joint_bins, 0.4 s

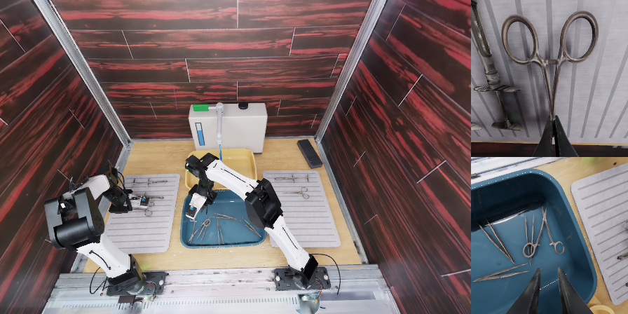R joints 48 135 126 -81 -26 -110, 250 86 105, -33 29 -90, 39 91 15, 24. L joints 21 101 63 -50 2 113, 289 414 39, 3 -1 -100, -100 4 -3, 5. Camera -125 -57 894, 63 -1 -77, -3 -100 0

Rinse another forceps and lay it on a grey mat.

128 127 127 129 129 128 65 128 132 125 135 127 128 0
